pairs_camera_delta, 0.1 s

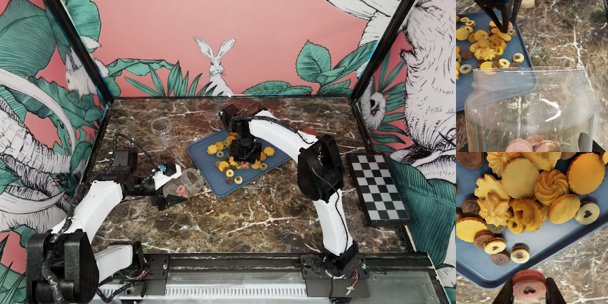R 59 39 909, 1 56 83, 99 13 -10, 28. L -153 115 817, 83 11 55, 26 79 -55, 82. Camera 871, -2 -55 -83

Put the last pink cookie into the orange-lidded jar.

R: position x=-7 y=+2 z=-6 rotation rx=-0.4 ry=-2.2 rz=+0.3 grip=-4 | L: position x=+0 y=+0 z=+0 grip=-41
